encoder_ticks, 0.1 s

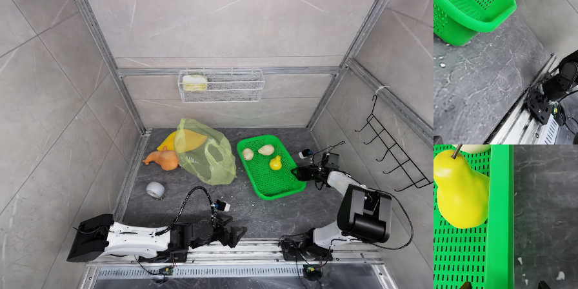R joints -20 87 45 -17 -31 -22, 353 -345 81, 59 32 -74, 26 -94 -20, 46. L joints -83 53 13 20 -15 -44, 77 -1 144, 35 -87 -33, -63 -49 61, 93. Camera -123 76 883, 64 0 -77, -1 -100 0
1816,3042,2559,1860,1700,1793,46,1107,2650,2192,2279,1880,1544,93

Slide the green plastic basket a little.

1816,3042,2559,1860,1700,1793,37,1107,2650,2192,2279,1880,1544,93
